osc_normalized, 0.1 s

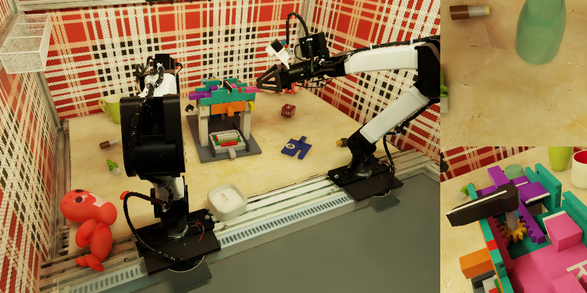R 270 -77 251, 42 85 -31, 87 -48 -12, 46. L 282 285 188, 67 17 -72, 22 -97 -3, 51. Camera -517 394 640, 75 -32 -58, -39 -92 0

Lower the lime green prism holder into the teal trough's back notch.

[0.000, 0.000, 0.000, 0.000, 0.000, 0.000, 0.00, 0.000, 0.080, -0.056, -0.003, 0.002, 0.024, -0.23]
